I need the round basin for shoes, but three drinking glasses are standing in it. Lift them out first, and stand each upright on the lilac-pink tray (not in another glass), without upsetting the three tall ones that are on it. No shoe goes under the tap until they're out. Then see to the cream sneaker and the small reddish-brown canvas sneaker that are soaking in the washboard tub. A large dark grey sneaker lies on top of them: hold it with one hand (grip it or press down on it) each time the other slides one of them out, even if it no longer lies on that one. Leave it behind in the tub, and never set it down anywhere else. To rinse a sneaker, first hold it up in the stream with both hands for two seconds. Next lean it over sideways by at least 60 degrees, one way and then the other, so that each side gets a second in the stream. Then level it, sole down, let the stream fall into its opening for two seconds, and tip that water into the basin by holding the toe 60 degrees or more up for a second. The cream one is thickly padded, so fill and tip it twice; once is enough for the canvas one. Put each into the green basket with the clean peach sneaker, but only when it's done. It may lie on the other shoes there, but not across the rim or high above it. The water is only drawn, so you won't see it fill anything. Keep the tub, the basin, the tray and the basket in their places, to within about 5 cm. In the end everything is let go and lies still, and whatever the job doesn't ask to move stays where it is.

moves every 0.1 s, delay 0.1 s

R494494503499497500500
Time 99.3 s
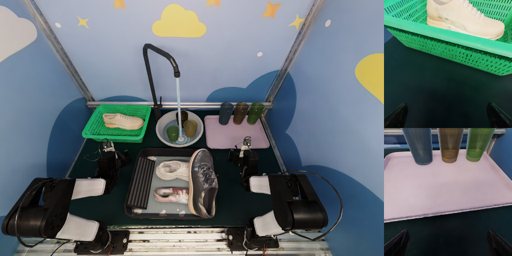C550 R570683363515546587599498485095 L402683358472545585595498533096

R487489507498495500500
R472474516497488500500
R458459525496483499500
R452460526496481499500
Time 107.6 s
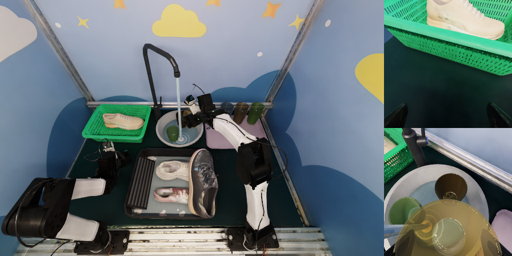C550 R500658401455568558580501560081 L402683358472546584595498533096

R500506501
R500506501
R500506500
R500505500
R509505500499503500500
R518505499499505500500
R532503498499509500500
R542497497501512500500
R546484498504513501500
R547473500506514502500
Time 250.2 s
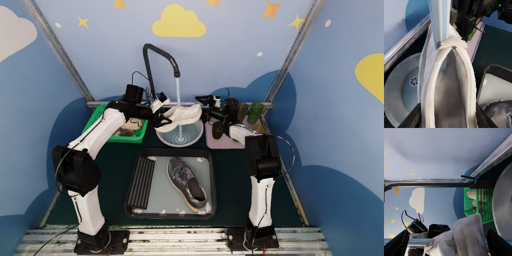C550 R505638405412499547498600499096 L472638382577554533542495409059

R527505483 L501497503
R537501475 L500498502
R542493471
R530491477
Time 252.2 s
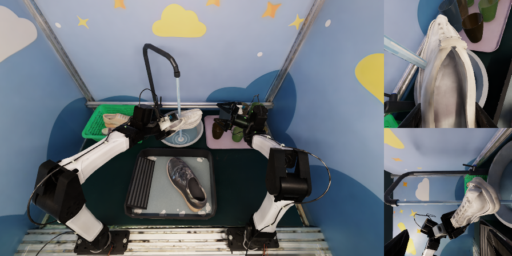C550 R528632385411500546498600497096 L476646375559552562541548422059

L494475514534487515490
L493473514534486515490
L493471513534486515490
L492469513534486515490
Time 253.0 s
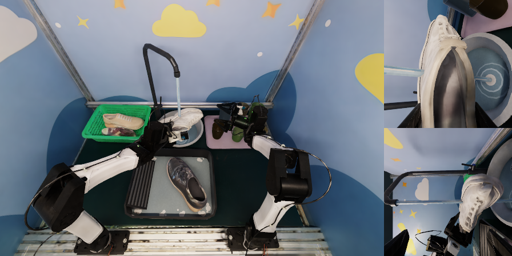C550 R529632385411500546498600497096 L479649374540534585519588456059

L488470512516489500490
L489475511512490499490
L490479509509491498490
L490481508508491498490
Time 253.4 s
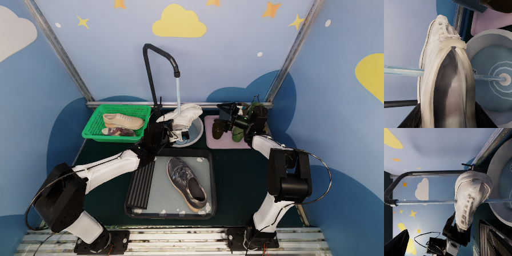C550 R529632385411500546498600497096 L478646375538529588518591463059

L490481508507491498490
L491483507507492498490
L493485506506493498490
L495489504504495498490
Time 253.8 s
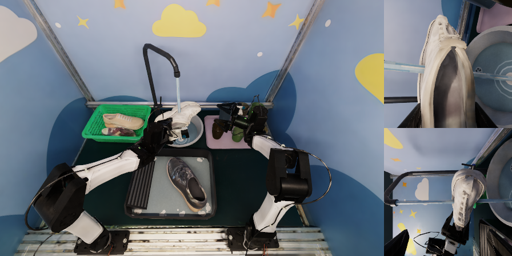C550 R529632385411500546498600497096 L477643377534524591520593468059

L497493502502497499490
L499496501
hold
L501498500
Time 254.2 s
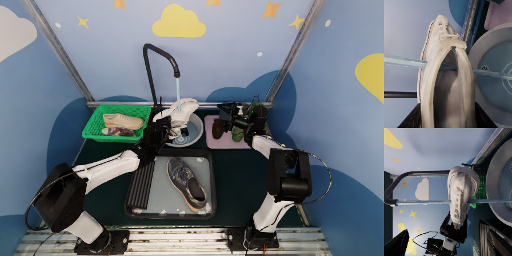C550 R529632385411500546498600497096 L476642378531522593521593471059

L502498500
L502498500
L502498500
L501498500
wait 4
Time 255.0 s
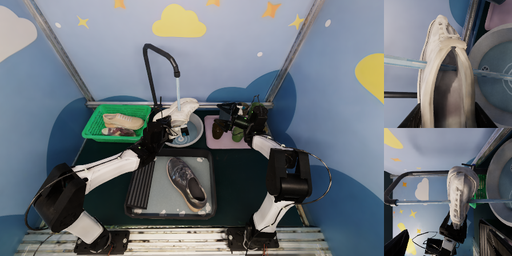C550 R529632385411500546498600497096 L476641378531522593521593471059

hold
hold
hold
hold
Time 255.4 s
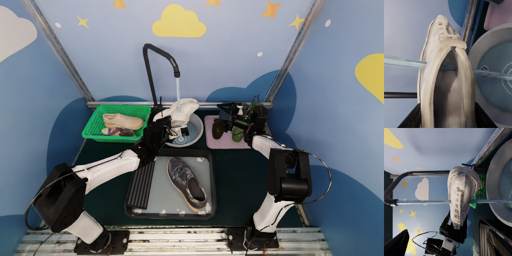C550 R529632385411500546498600497096 L476642377531523592521593470059

hold
hold
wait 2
L500499500498499497490
L500499500495499495490
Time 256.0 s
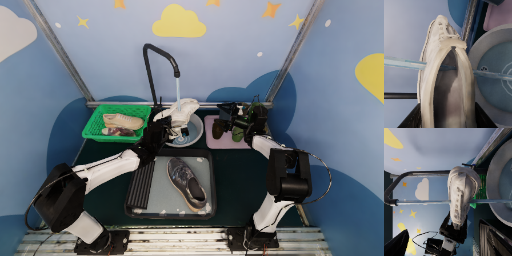C550 R529632385411500546498600497096 L476642377531523592521593470059

L500498500490499490490
L500498500485499486490
L499498499481499483490
L498501498479498482490
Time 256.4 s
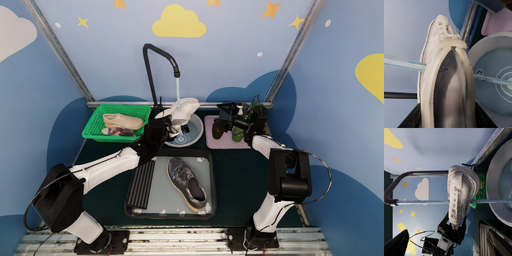C550 R529632385411500546498600497096 L478639377534528590532586461059

L496504498477498481490
L495508498476497481490
L495510498475498482490
L497511498474498482490
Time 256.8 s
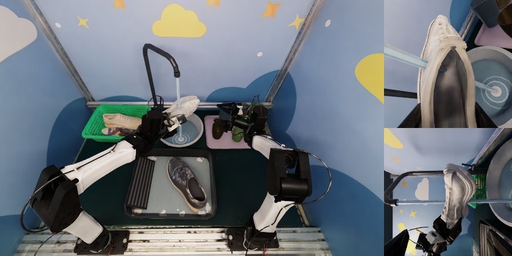C550 R529632385411500546498600497096 L477636378538537585550569448059

L498512498474499481490
L499515498474499481490
L500520498473500482490
L501524499473500482490
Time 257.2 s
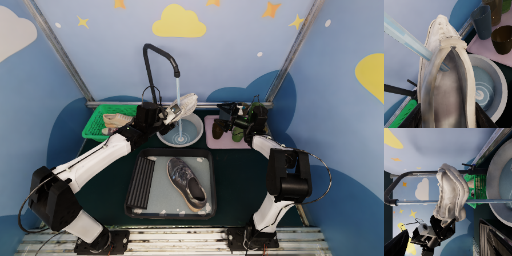C550 R529632385411500546498600497096 L476632378545543578564546438059

L502526500472500482490
L503529500472500482490
L503529500472501482490
L503528500472501482490
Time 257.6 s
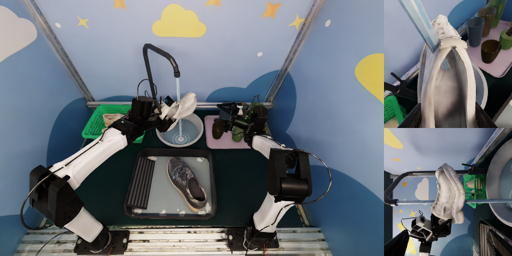C550 R529632385411500546498600497096 L475631378553547571572519433059

L503526500472502481490
L503524500473502481490
L504523499473502480490
L505523498473502480490
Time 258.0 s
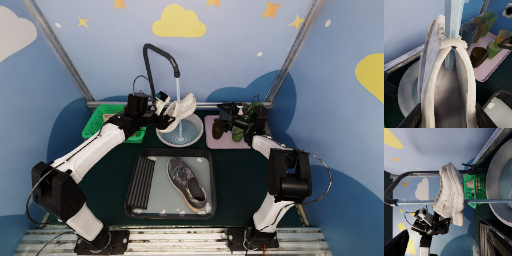C550 R529632385411500546498600497096 L474632379560549563575494434059

L505523498473503479490
L505523498473503479490
L505522498474503479490
L505520499475503478490
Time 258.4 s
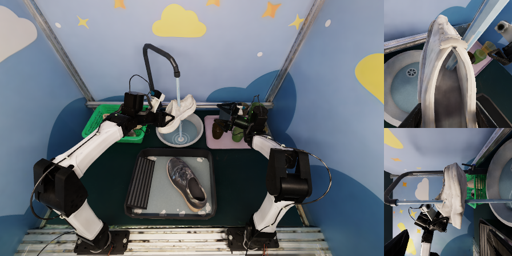C550 R529632385411500546498600497096 L474633379570547554571461442059

L506518500476504477490
L506519500476504477490
L505523499476504477490
L505528497475504477490
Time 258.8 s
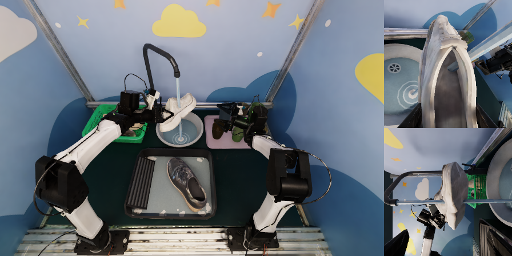C550 R529632385411500546498600497096 L473630381578538549561437451059

L504531496474505477490
L504531497474505477490
L504529498475505477490
L503527497476504477490
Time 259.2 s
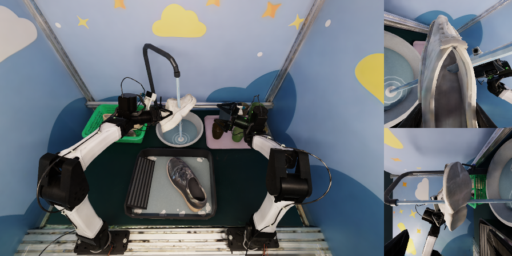C550 R529632385411500546498600497096 L473632381585529544546419464059

L503525497479504481490
L502524497483505485490
L502523498488505491490
L501525498491504495490
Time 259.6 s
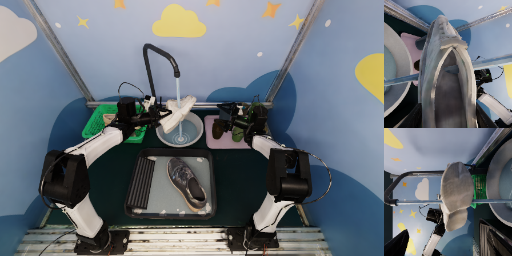C550 R529632385411500546498600497096 L474631381590517541528407477059

L500528498492504498490
L499532498492504500490
L499534498492503501490
L499535498492503502490
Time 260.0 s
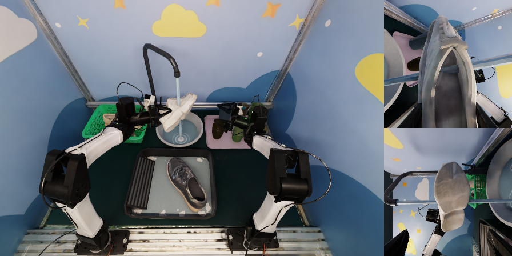C550 R529632385411500546498600497096 L474630381591514539525406477059

L499533499493502502490
L499523499495502502490
L499509499
L500498498
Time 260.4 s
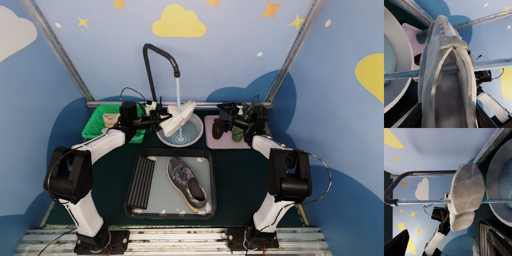C550 R529632385411500546498600497096 L474639381591519537526405485059

L500495498
L501495498
L501495499
L500495499
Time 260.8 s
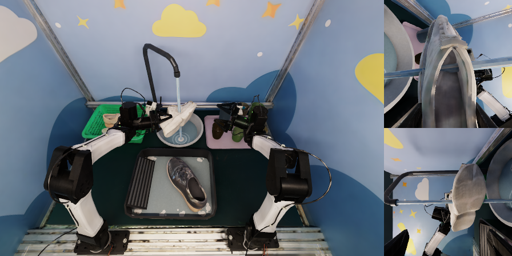C550 R529632385411500546498600497096 L474639380591519536526405484059

L500495500
L500494500
L500494500
L500494500
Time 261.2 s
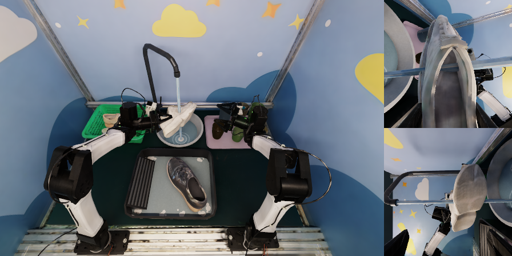C550 R529632385411500546498600497096 L474640380591519536526405484059

L500494500
L500494500
L501494501504499502490
L502495502506498504490
L504497503510497510490
L504500505514495515490
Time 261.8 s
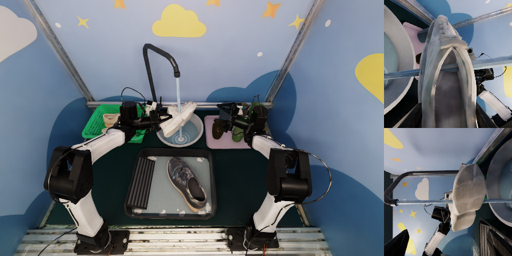C550 R529632385411500546498600497096 L474639381591520537529406481059

L505501505517494519490
L507502504519494521490
L507503504519494522490
L505504505520494523490
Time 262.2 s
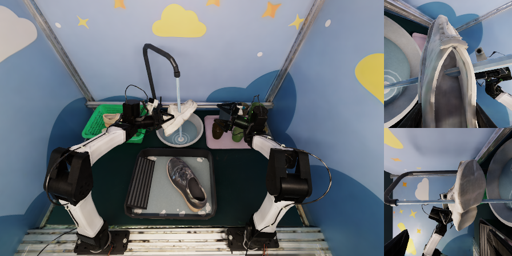C550 R529632385411500546498600497096 L476640382585530543546417468059

L503504507520493523490
L502503507520493523490
L502501508521493523490
L502499508522493523490
